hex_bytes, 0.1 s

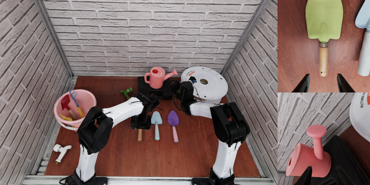R 236 730 667, -16 28 95, 63 77 -13, 40. L 23 802 393, -1 100 -1, 100 1 -3, 46. Camera 885, 1 78 63, 100 -2 0

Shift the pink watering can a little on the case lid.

8297C377C8058077F98C78008008008008008007CC
